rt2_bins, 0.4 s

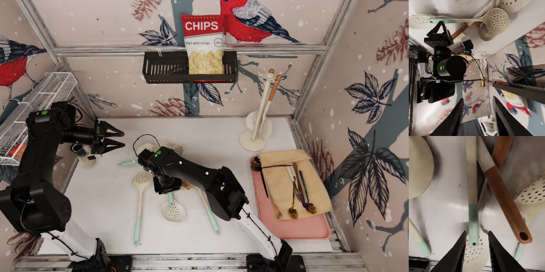R 266 86 59, 3 -1 -100, 25 -97 1, 37. L 348 238 298, 27 -81 -52, 96 29 5, 45. Camera -113 -56 874, 64 0 -77, -1 -100 0

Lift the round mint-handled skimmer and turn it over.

0 128 128 118 128 128 128 157 128 128 128 128 128 128 132
